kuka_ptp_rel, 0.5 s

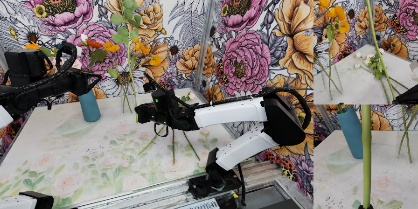R joints 52 63 35 10 19 22, 270 -51 226, 81 51 -28, 44 -86 -27, 4. L joints -27 57 63 -16 23 3, 269 91 392, 63 -76 -16, -77 -64 1, 45. Camera -284 7 633, 80 -20 -57, -25 -97 0

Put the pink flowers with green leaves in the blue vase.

R: PTP_REL {A1 -4.31, A2 11.31, A3 0.25, A4 19.18, A5 -10.74, A6 -5.34}
R: GRIP(0.0)
L: GRIP(45.6)
